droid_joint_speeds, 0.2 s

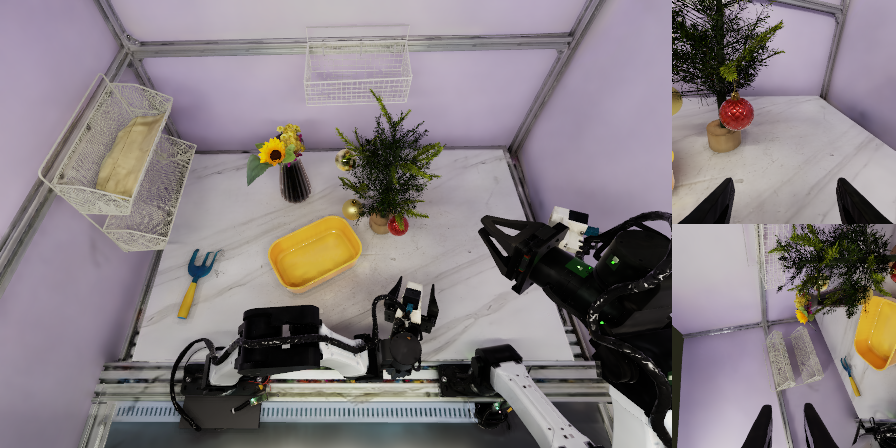R joints 7 40 86 -60 -27 86, 151 -205 449, 79 57 -24, -23 -9 -97, 20. L joints -88 121 60 61 -69 -6, 175 -145 159, 95 -32 -1, -32 -94 10, 65. Camera -128 16 908, 53 2 -85, 0 -100 -3

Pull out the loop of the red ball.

done
